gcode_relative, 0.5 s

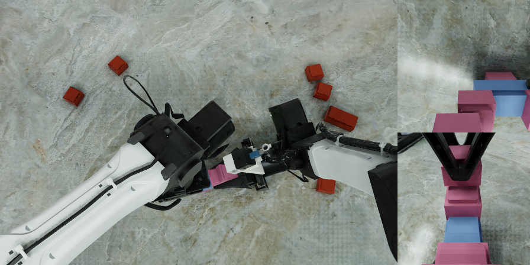R 272 -41 36, -22 93 -31, 97 22 -1, 31. L 253 37 88, -2 1 -100, 22 -98 -2, 31. Camera 152 2 742, 29 -1 -96, -4 -100 0

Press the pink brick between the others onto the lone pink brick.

T1 G91 G1 X0.0 Y0.0 Z0.0 A0.0 B0.0 C0.0 S0.0
T2 G91 G1 X-2.7 Y2.5 Z2.6 A0.0 B0.0 C0.0 S0.0
